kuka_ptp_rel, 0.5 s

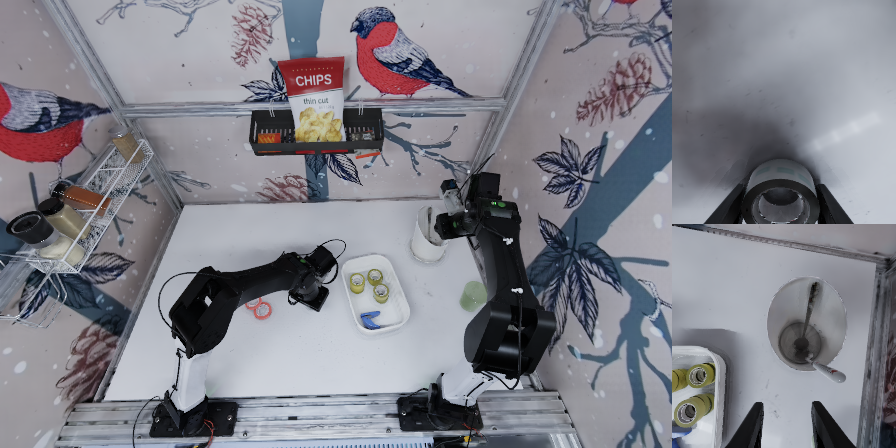R joints -12 95 95 -58 -12 -20, 409 -355 238, 55 11 -83, 20 -98 0, 32. L joints -43 118 83 -46 -3 -15, 303 21 18, 14 -6 -99, -49 -87 -1, 46. Camera -115 -51 886, 64 -1 -77, -2 -100 -1

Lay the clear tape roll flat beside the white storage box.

R: PTP_REL {A1 0.06, A2 -0.06, A3 -0.05, A4 0.01, A5 0.05, A6 0.04}
R: GRIP(31.6)
L: PTP_REL {A1 0.04, A2 -0.05, A3 -0.10, A4 0.06, A5 0.02, A6 0.04}
L: GRIP(32.6)
